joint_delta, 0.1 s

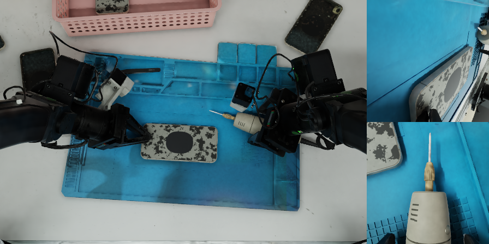R joints 14 93 41 -21 -24 -49, 271 -155 23, 16 47 -87, 94 -35 -1, 58. L joints -22 106 42 -5 50 -28, 251 68 21, -5 -79 -61, -4 -60 80, 0. Camera -5 -6 859, 32 0 -95, 0 -100 0

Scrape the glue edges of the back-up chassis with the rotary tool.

R500479523451502499501 L507475510448493515500
